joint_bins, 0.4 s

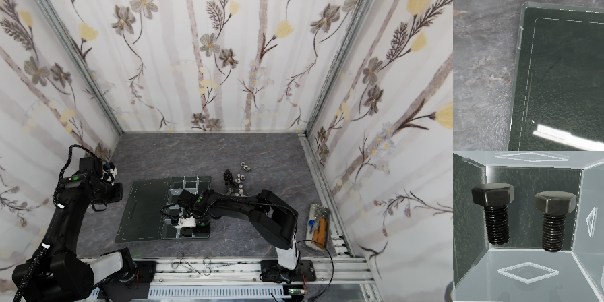R joints 63 107 73 -46 -7 -30, 150 39 43, -4 19 -98, 100 6 -3, 25. L joints 16 67 59 -64 3 5, 238 365 162, 32 5 -95, 16 -99 0, 20. Camera -130 -74 887, 64 0 -77, -1 -100 0

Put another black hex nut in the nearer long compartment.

119 124 159 91 127 128 67 128 128 128 128 128 128 54
